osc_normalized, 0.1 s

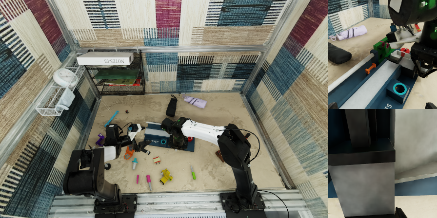R 267 -10 36, 2 -1 -100, -21 -98 1, 28. L 309 168 125, 39 -89 -22, -92 -40 -2, 89. Camera -109 69 863, 63 0 -78, -2 -100 -1

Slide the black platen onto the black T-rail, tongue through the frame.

[0.006, -0.005, -0.002, 0.000, -0.003, -0.004, 0.36, 0.000, 0.000, 0.000, 0.000, 0.000, 0.000, -1.00]
